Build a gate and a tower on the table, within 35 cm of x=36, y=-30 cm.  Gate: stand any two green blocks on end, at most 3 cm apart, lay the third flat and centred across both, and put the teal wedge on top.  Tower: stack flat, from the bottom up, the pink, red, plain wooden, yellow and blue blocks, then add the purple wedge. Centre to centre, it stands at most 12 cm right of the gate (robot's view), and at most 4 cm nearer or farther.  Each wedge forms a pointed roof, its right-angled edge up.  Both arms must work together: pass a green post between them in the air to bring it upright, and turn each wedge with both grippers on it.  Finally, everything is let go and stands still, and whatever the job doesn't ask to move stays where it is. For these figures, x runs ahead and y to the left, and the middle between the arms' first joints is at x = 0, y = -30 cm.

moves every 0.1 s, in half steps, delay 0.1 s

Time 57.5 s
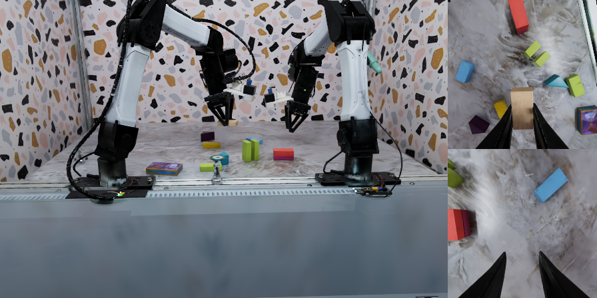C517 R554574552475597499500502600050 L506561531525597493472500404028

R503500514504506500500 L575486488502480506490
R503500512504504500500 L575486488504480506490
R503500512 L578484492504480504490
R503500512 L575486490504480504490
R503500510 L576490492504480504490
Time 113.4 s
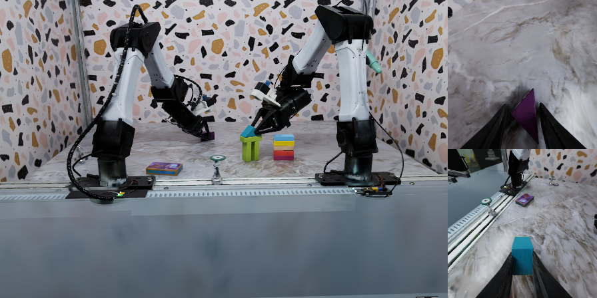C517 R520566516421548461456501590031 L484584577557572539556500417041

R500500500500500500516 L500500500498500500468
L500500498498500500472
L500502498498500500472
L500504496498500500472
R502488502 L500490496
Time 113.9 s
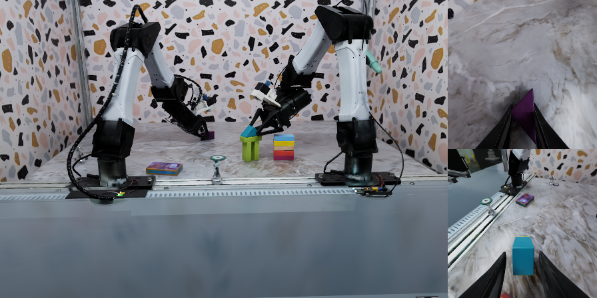C517 R520566516421548461456501590050 L484583578557572539556500417029

R504476504 L500478496
R508452505496504498500 L501450492500506500490
R511428509490506499500 L505422492502510498490
R509428509480514500500 L516404475504526494490
R507440508468520498500 L525394458507540489490
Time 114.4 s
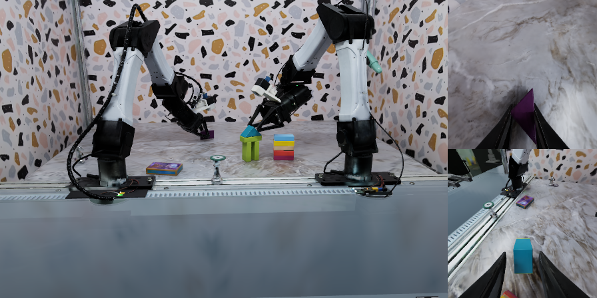C517 R521561517421547460457504590050 L484580577557574536555498417029

R504454504456524497500 L531404437505548488490
R500458506452526498500 L536416423501552488490
R497454514450528500500 L538422417501552488490
R495452518450528500500 L540420415503554486490
R496450522448528500500 L541416413503554486490
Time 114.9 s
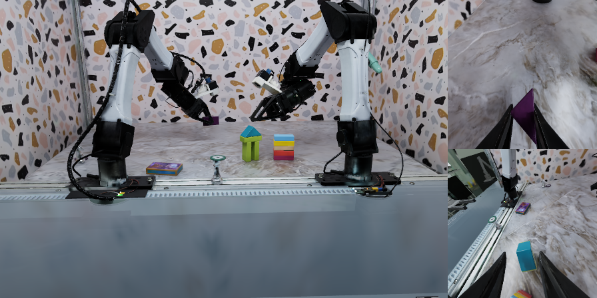C517 R521555518418541461470527591050 L490567569568570521533497406029

R496450524448528500500 L539414413503554486490
R496452522446530498500 L539412413503552484490
R496454522446530498500 L537414409501552484490
R496452524448530498500 L535414407501552484490
R496448528452530502500 L533414407501552484490
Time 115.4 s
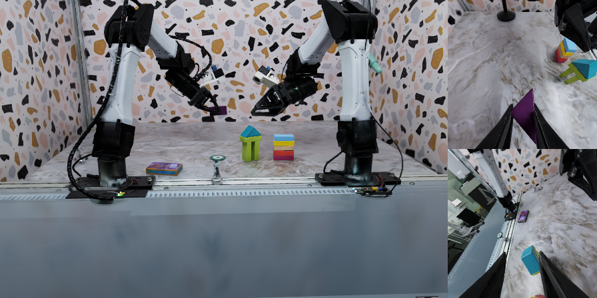C517 R521550521413533464487556582050 L497555557575566501504496400029

R496444528454528502500 L531416407499552484490
R496444526456528503500 L529420406497550484490
R498446526454528502500 L525432412495546486490
R498446526456528501500 L520448418491542489490
R498446526456528501500 L515464429489538489490
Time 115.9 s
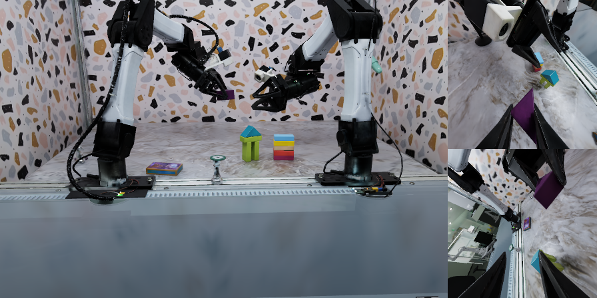C517 R520543525408526471502579562050 L505541545576562482475502403029

R498448526456528503500 L511470437487534491490
R498450528456528503500 L506476445487530491490
R498450532456528501500 L504476452489526491490
R496450532458528501500 L501480460489520491490
R496450530460528501500 L500484468489512493490
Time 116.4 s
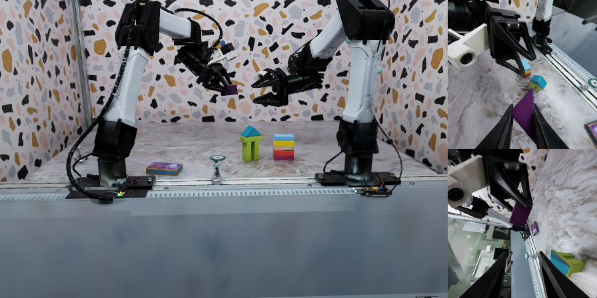C517 R520538528405522480514594532050 L507537539573560468458503409029

R494458527462528501500 L500488474490508495490
R492462527464528501500 L500488478490504495490
R486472527470526498500 L500488480490504495490
R482474525478524500500 L501488482490504495490
R478476522486520499500 L501490484492502495490
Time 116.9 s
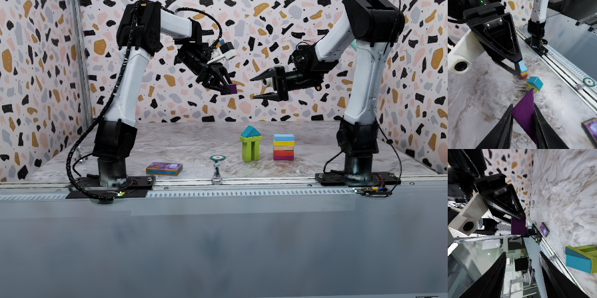C517 R519535531403519488519598500050 L507536536573559465455502411029

R481476519494518500500 L501494490494502496490
R483476519498516502500 L502496494
R483476517502514502500 L500500496
R487476515506512502500
R493474515512508503500
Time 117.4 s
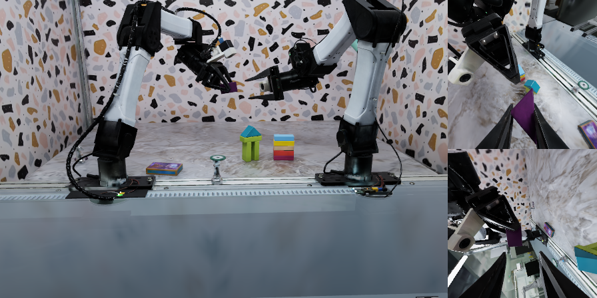C517 R515536532402520492521596484050 L507535535574556462454500411029

R497476514516508503500
R499476514518506505500
R499478512518506505500
R499478510518504505500
R499478510516504503500
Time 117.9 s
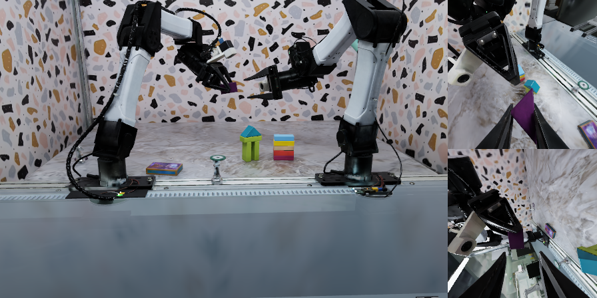C517 R515535532402520494520597484050 L507535535573556462454499411029

R499484508512502501500
R498492504506502502500
R498494504
R498496502
hold
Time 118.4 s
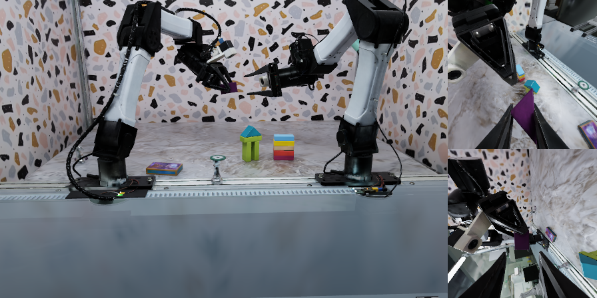C517 R515533534402519497519598489050 L507535535573556462454499411029

hold
hold
R488502499
R474504500
R464506501
R464512505
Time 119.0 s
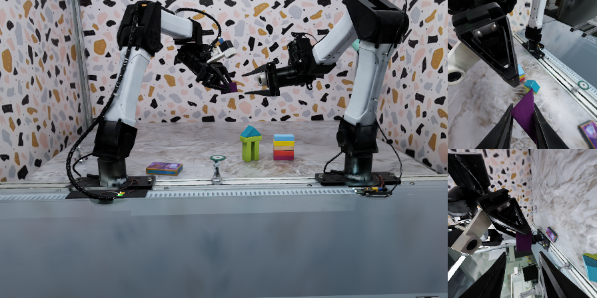C517 R512532533402518496519598490050 L507535535573556462454499411029

R475516512496504496500
R479516514496504496500
R481514513496504496500
R479512512
R483508511
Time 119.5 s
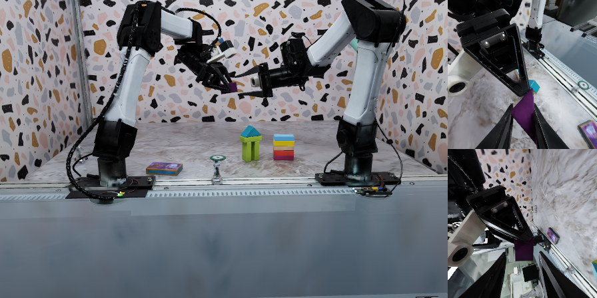C517 R507533532402519496520597490050 L507535535573556462454499411029

R483506513
R483506513
R483506513
R487506513
R489502513
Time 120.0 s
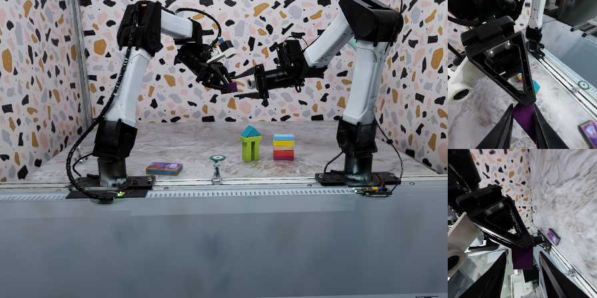C517 R505534532402520496520597489050 L507535535574556462454500411029

R491502513
R493502513
R495504512
R495504512
R495504510
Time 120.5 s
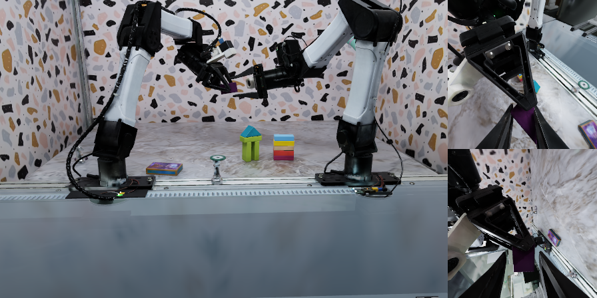C517 R504534532402520496520597489050 L507535535573556462454500411029

R497504508
R498502504
hold
hold
R500500502500500502493
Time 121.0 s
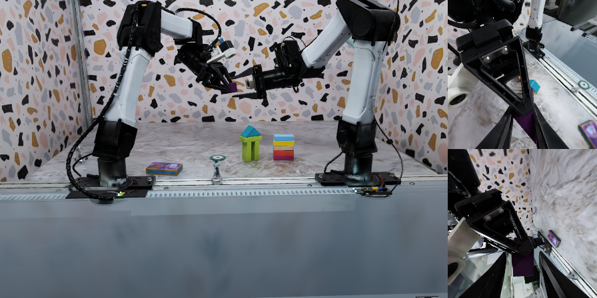C517 R504534533402520497520597489050 L507535535573556462454500411029

R500500500500500502493
R500500500500500500486
R502502498500500500486
R502502498500500500486
R502500498500500500486
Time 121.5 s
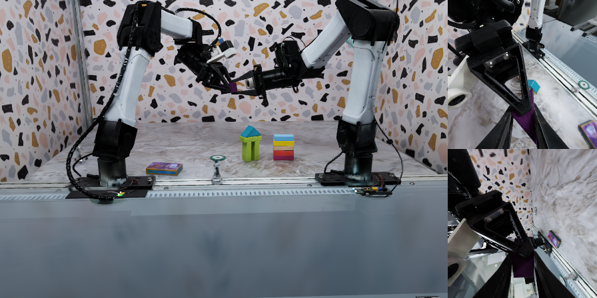C517 R503535534402520497520597488031 L507535535573556462454500411029

R502498498502500502486
R502498498502500502486
R502498498502500502493
R502498498502500502493
R502498498506498500493 L500500500506496498490
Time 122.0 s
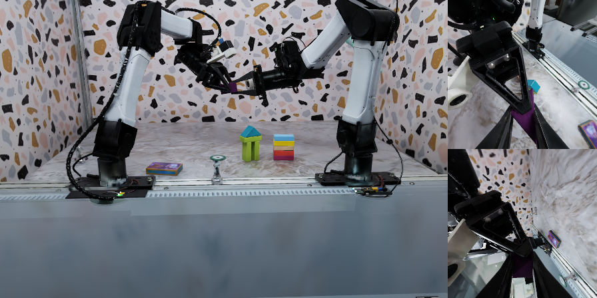C517 R503535534402520497520597488029 L507535535573556462454500411029

R502498498512494497490 L500500500512494497490
R502500498525490492490 L500500500525490492490
R500496500537484489490 L500496504539484489490
R500492500547480486490 L501492508547480486490
R500490502553478486490 L501488512553478486490
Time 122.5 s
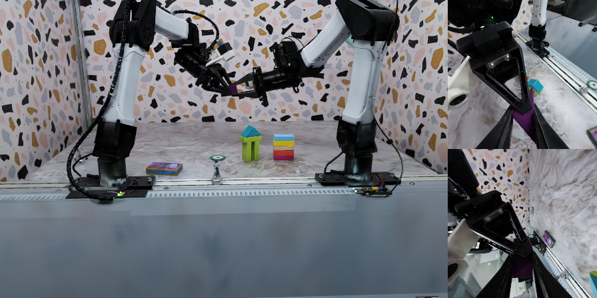C517 R503536532403524495524597499029 L507536534578556471459510409029

R502494504555480484490 L505492516555480486490
R504498506555480484490 L505496518555478486490
R505500508555480484490 L506496520555478486490
R505500508553480484490 L506496520555476486490
R505498508553480482490 L503494518555476486490
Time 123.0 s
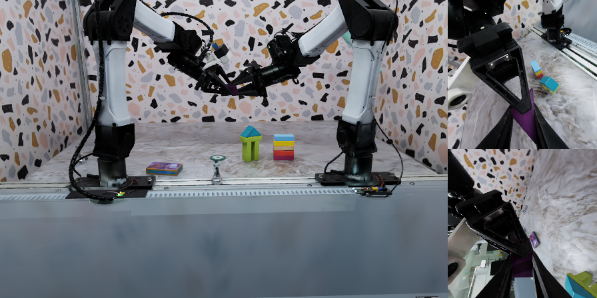C517 R503536532407535491530590532029 L507535534585553498472542413029

R505498508553478482490 L503494516553476486490
R505498508553478482490 L503492518553476486490
R504498506553478482490 L503494516553476484490
R504500504553480482490 L501494514553476484490
R504498506553480482490 L499494512553474484490
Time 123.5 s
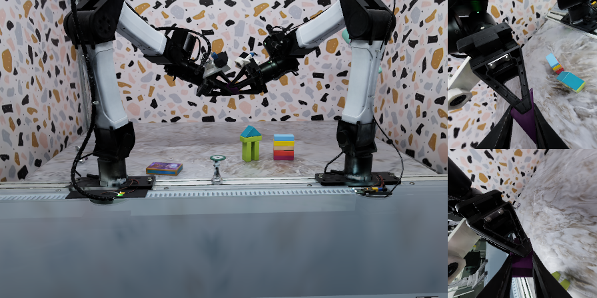C517 R504536532412546493532571563029 L507535534588541524488569429029

R504496506553480482490 L499490512553474484490
R504494506553478482490 L497488512553474484490
R502492506553478482490 L497486510553474482490
R502492506555478482490 L495484510555472482490
R502490504555478482490 L495484508555472482490
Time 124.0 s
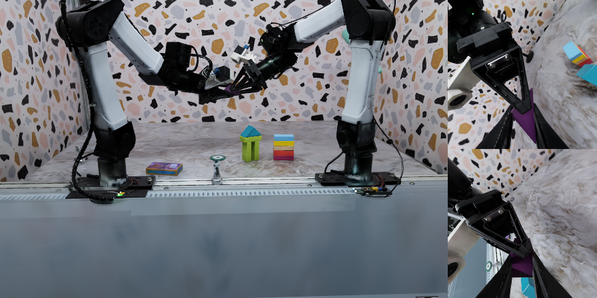C517 R504538533417556497528546584029 L507535535587522545503588453029

R502490506555480482490 L495482508555474482490
R502486506557480482490 L495478508557474482490
R502482504559480481490 L492474507557474480490
R502478500549482484490 L492470503549478482490
R500478498539484489490 L490470501541482485490
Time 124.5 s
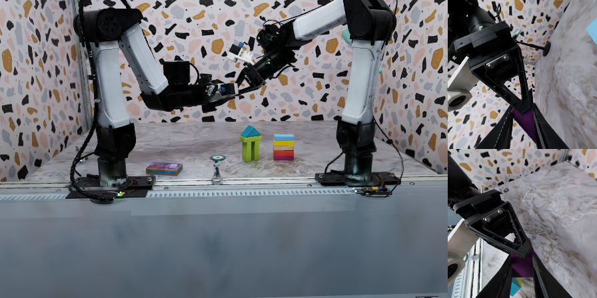C517 R505540534423564506521516596029 L508537535581499559515597481029

R498478496527488492490 L490472499527486490490
R498482496518490495490 L490476497517490493490
R498482494512494497490 L490478497512492493490
R498486494508494497490 L492482497508494493490
R500488494506496498490 L494484496506496494490
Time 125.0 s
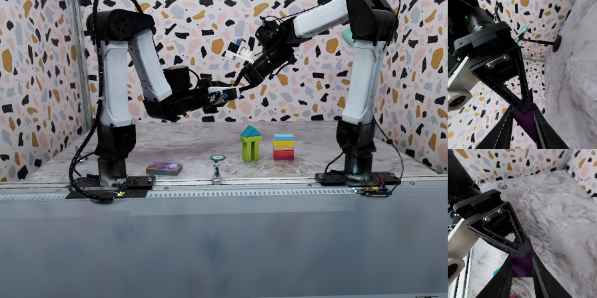C517 R505538534425565510517504599029 L507535536578489562518598494029

R500488494506496498490 L494486496506496494490
R502490494 L494486496504498494490
R502492496 L496490498
R502496496 L496492498
R502498498 L496494500
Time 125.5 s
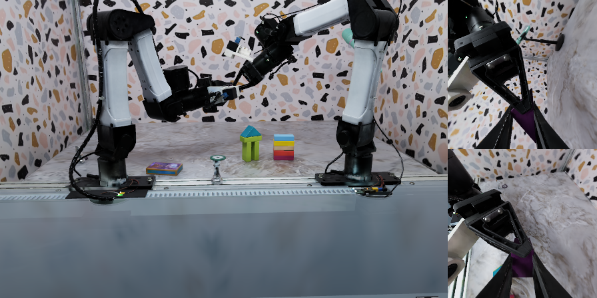C517 R505537534425566511515500599029 L507534535577486563520598497029

L498496500
L498496500
L498496500
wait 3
L500498500500500498522
L500498500500500498522
L500498500500500500520
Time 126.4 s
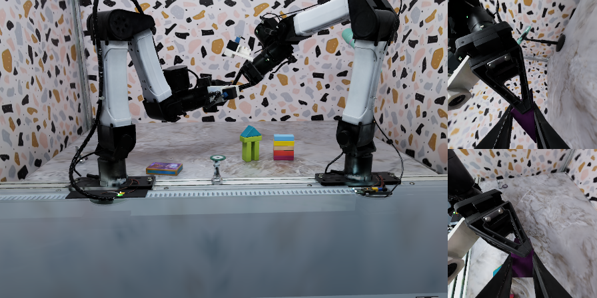C517 R505537534425566511514499599029 L507533535577486562522598496040

hold
L500504500504498506500
L500504500504498506500
L492506495504498506500
L483506489
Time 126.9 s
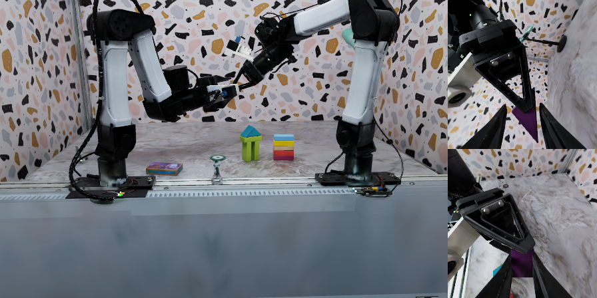C517 R505537533425566511513499599029 L507533535577485563522597496050

L468504474
L457496463
R510498497 L451486464
R519492492498498502490 L455478467
R543484483498496506490 L466478473
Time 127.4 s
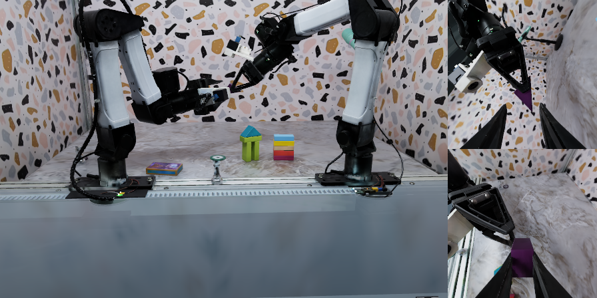C517 R505537533425565510514501599029 L499533529576485564522598497050

R562480473501494508490 L474488476
R573490462501492510490 L481500481492504507500
R577506454501488508490 L485510485491504509500
R573526452498486506490 L489516489489504509500
R571538452498486506490 L493522492489504509500
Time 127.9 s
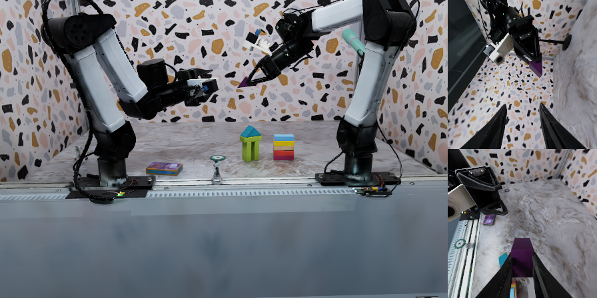C517 R518532531421560512515500599029 L493526524575480563524597502050

R565548453498486506490 L498526498489502509500
R563554455498484506490 L500524500490502507500
R557558456498484506490 L502522502490502505500
R553562458499484508490 L502518500492502505500
R549568456501484508490 L500516500494502504500
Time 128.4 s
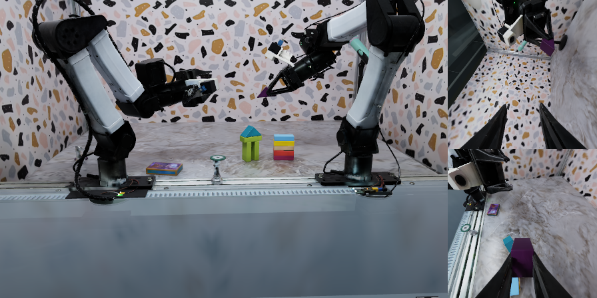C517 R532539526418557510513501599029 L493527523576483563522598500050

R545568456501484508490 L500514500494502502500
R539566459501484508490 L500510500
R529562464501486508490 L502506500
R520552468499488508490
R512548471497488508490
